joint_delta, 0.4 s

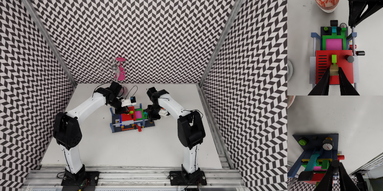R joints 26 111 92 -67 -15 106, 328 -100 99, -5 25 -97, -99 -16 1, 15. L joints -26 111 97 -57 23 51, 368 54 136, 8 -48 -87, -99 -17 1, 20. Camera -107 -60 880, 63 0 -77, 0 -100 -1

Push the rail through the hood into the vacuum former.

R517505509497516517485 L500500500500500500488
